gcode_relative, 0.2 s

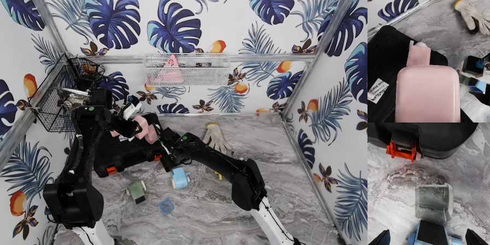R 378 94 84, 28 20 -94, 55 -84 -1, 80. L 435 245 269, 48 -42 -77, -62 -78 4, 54. Camera -96 56 872, 67 -1 -74, -2 -100 0

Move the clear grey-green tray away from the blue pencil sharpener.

T1 G91 G1 X0.7 Y1.1 Z0.9 A0.3 B-0.1 C0.3 S80.0
T2 G91 G1 X9.9 Y15.4 Z-8.9 A0.8 B0.9 C4.9 S12.6
